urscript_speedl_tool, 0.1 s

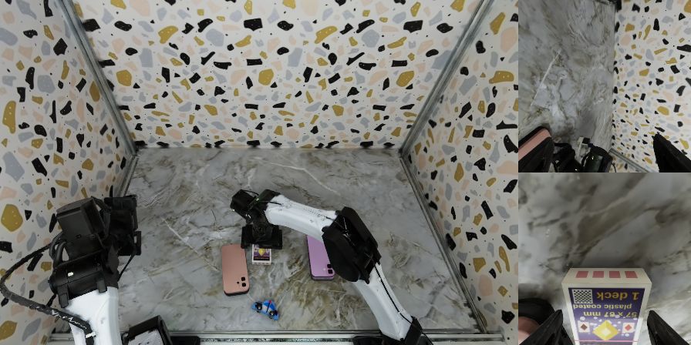R 20 864 425, 0 100 -1, 100 0 -2, 77. L -292 596 371, 0 57 82, -1 -82 57, 88. Camera 889, 1 76 65, 100 -1 0

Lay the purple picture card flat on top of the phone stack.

speedl(in_tool([0.003, 0.000, -0.003, 0.00, 0.00, 0.00]), a=5) # right
rq_move(45) # right
speedl(in_tool([0.000, 0.000, 0.000, 0.00, 0.00, 0.00]), a=5) # left
rq_move(11) # left
